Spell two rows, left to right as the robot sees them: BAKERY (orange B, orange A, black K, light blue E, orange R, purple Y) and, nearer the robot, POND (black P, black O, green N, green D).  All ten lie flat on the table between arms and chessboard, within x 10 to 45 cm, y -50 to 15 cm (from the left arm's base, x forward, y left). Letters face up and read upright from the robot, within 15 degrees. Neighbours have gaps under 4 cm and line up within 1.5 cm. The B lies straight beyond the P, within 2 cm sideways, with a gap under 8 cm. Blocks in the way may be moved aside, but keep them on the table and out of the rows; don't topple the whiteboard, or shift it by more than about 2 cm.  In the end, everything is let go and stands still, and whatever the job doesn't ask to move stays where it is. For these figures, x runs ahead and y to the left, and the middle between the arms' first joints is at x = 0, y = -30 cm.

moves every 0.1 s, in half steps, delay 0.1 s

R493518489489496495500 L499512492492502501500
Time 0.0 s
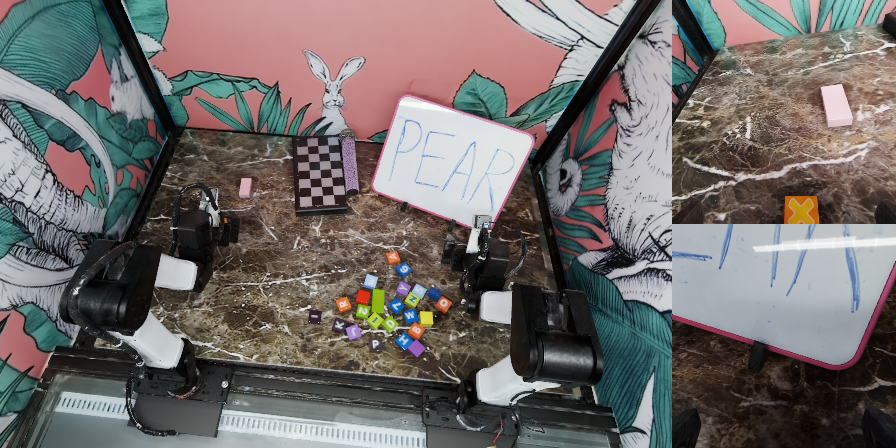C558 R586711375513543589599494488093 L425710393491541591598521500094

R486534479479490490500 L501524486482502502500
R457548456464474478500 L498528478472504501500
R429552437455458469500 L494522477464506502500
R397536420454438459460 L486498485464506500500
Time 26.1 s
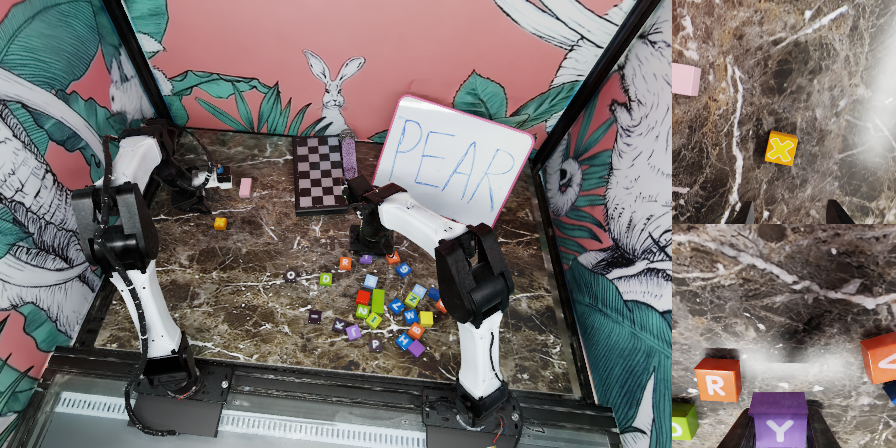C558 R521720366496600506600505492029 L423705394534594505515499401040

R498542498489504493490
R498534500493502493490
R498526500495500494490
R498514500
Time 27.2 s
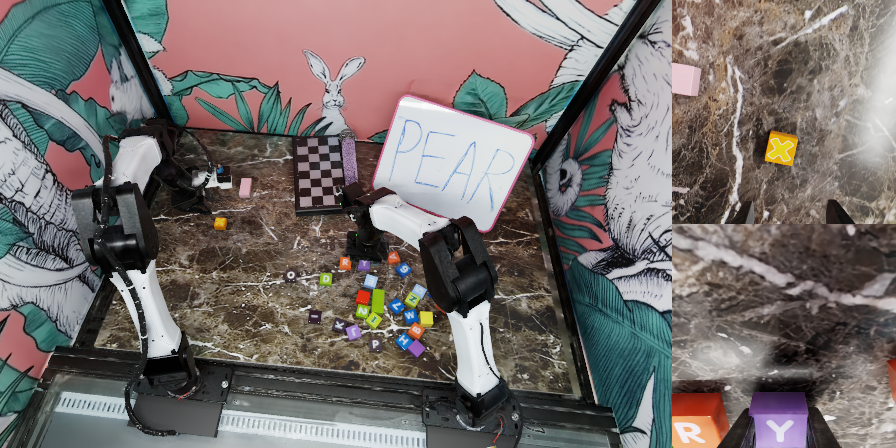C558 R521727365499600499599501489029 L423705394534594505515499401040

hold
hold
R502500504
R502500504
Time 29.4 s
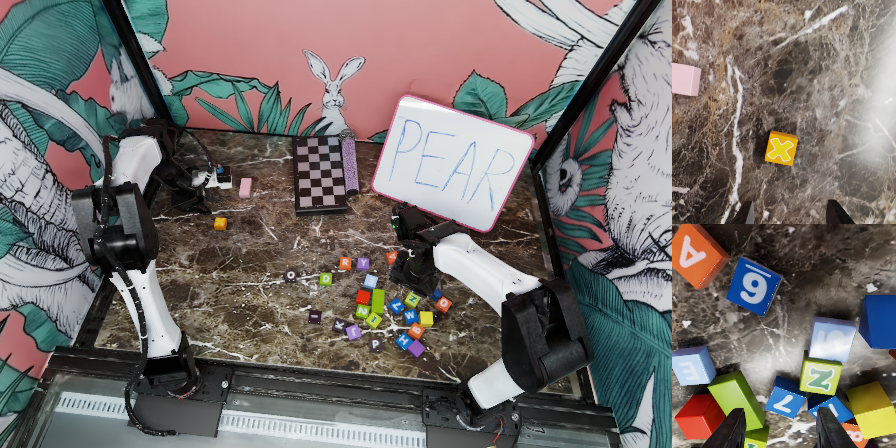C558 R547715341496599511586509450041 L423705394534594505515499401040

R517532488494512501500
R511534493492508499500
R507528493492506499500
R507520491494504501500
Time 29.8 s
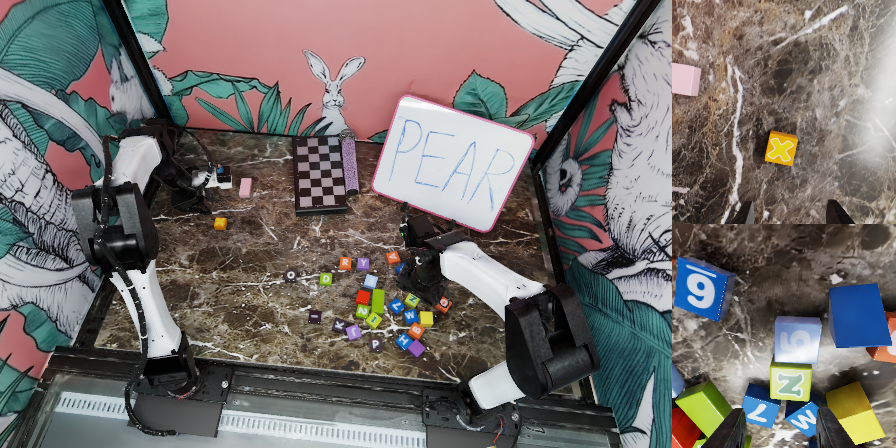C558 R549719341497600508584506446041 L423705394534594505515499401040

R505508493
R505506493
R507506491
R507506491
R505506489
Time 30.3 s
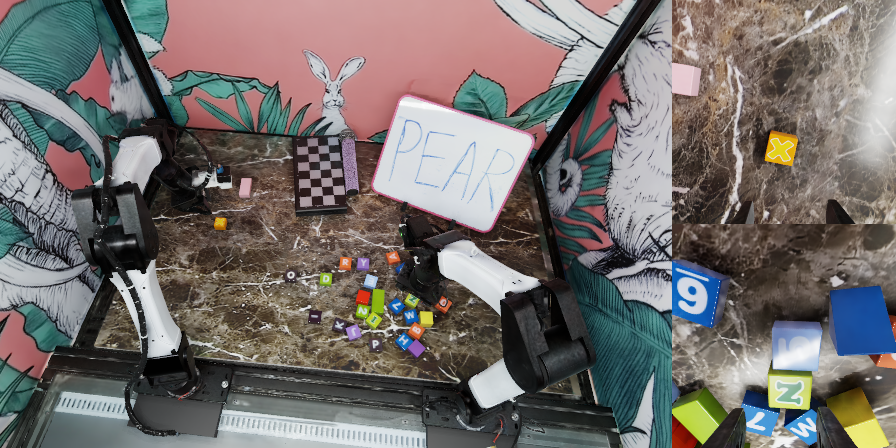C558 R549720341497600507584506445041 L423705394534594505515499401040

R501502492
R500498496
hold
hold
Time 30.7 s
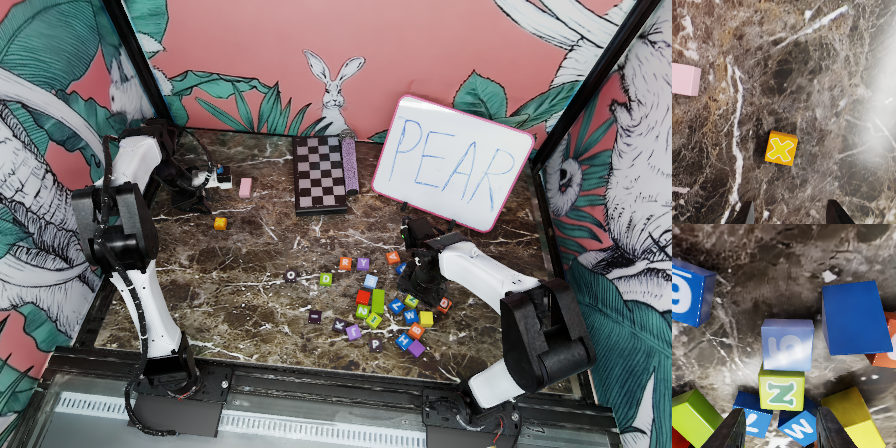C558 R549721340497600506583506445041 L423705394534594505515499401040

hold
hold
hold
hold
hold
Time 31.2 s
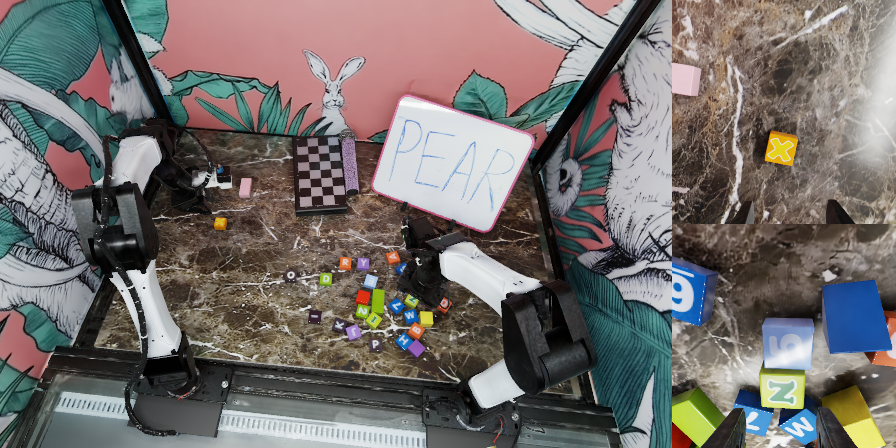C558 R549720340496600507583507445041 L423705394534594505515499401040

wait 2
R500506502498502498500
R502512504
R502524504492502497500
R502534504487502495500
R500540502487500493500
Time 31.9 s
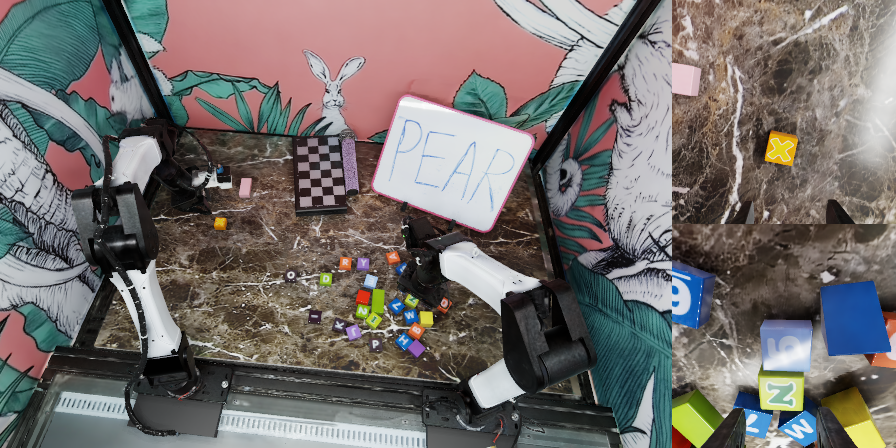C558 R550722339498600503583504444041 L423705394534594505515499401040

R497532506491500495500
R497518512
R495510513
R495506511
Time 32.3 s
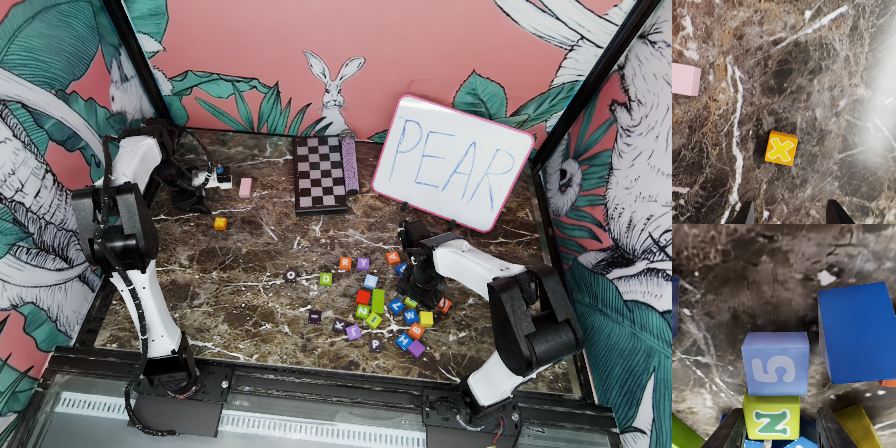C558 R550726339499600500582501443041 L423705394534594505515499401040

R497504510
R497504510
R497504508
R497504508498498498460
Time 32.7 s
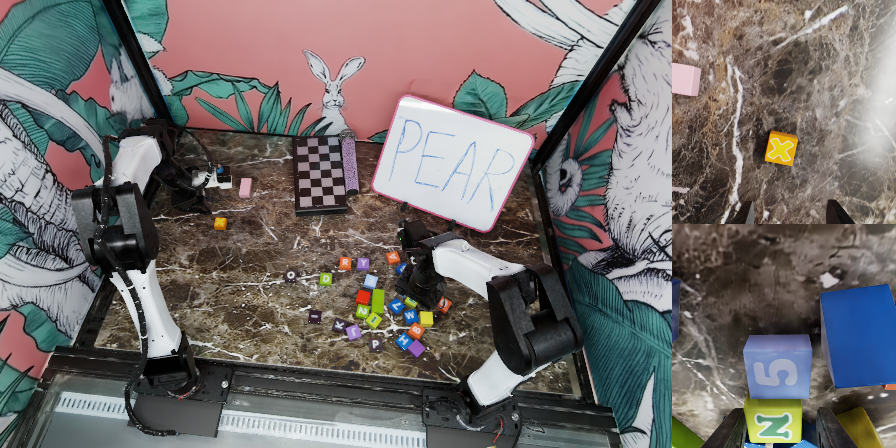C558 R550727340499600500582501443041 L423705394534594505515499401040

R499500508500500498460
R501498506500500498473
R502500500500500498473
R502500498500500500473
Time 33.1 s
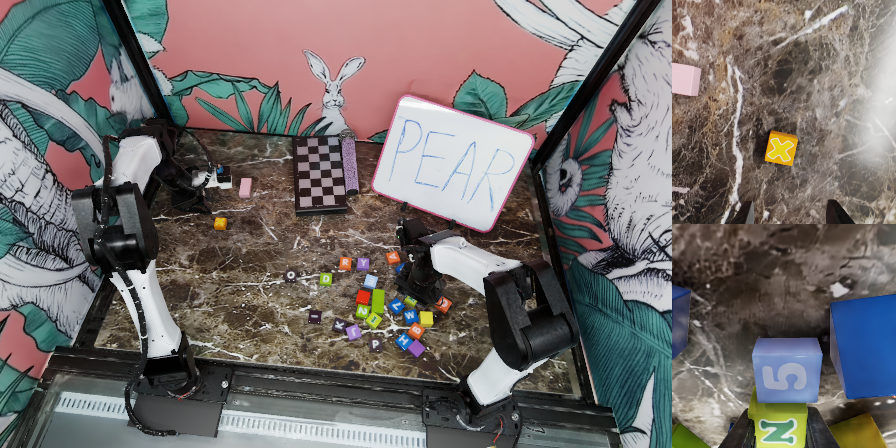C558 R550727341499600500582501443028 L423705394534594505515499401040

R502494498
R502488498502500500490
R500472498506500501490
R500458498510500503490
R500442498515500507490
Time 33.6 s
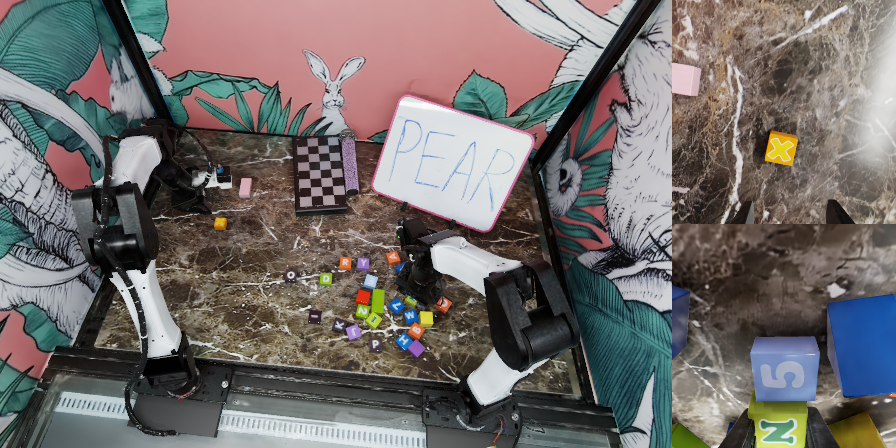C558 R550725341499600501582501443028 L423705394534594505515499401040

R500438498517500506490
R501444492513492505490
R501452488508484503490
R485466490502454498490
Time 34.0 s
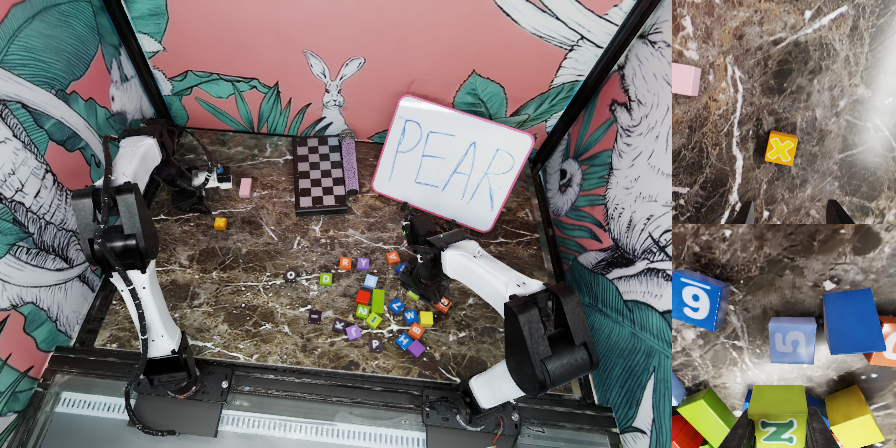C558 R550717341496599509583508444028 L423705394534594505515499401040

R467476493497426494490
R428484503493388491490
R402494508489362487490
R377502515486344485490
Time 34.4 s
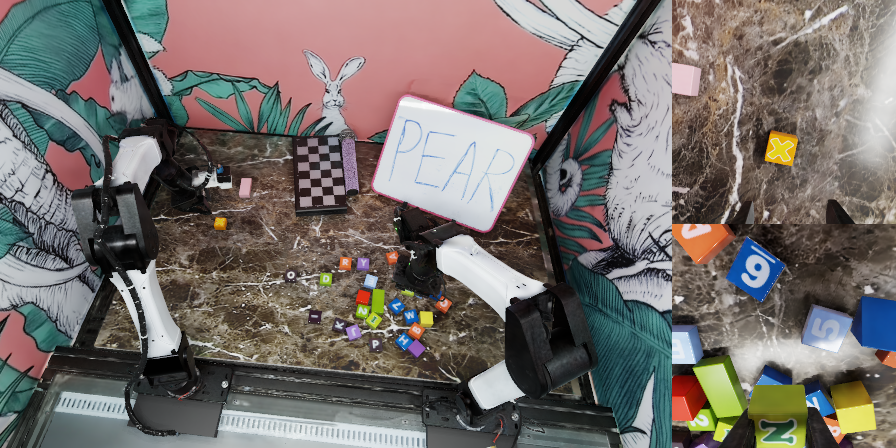C558 R540713343497600506599504485028 L423705394534594505515499401040

R365500518489336487490
R361498520493336491490
R361498518495336492490
R363500518497344494490
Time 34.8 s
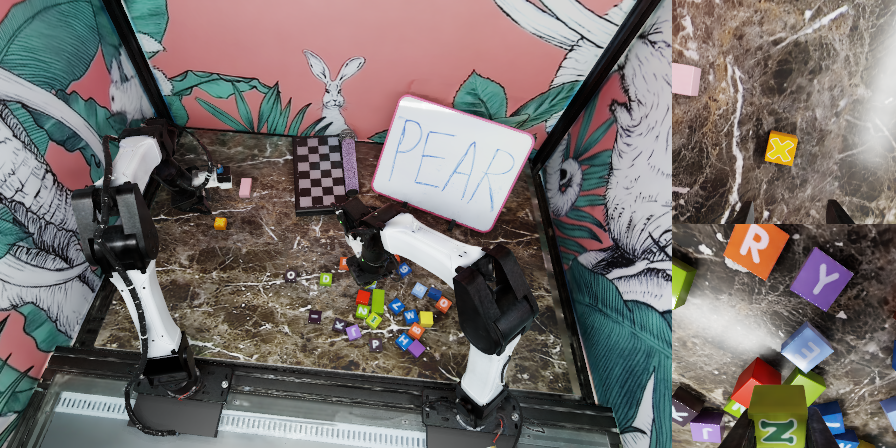C558 R516714349498600503580500560028 L423705394534594505515499401040

R361502520500352496490
R373506519502378498490
R387508516504400500490
R420522508500432498490
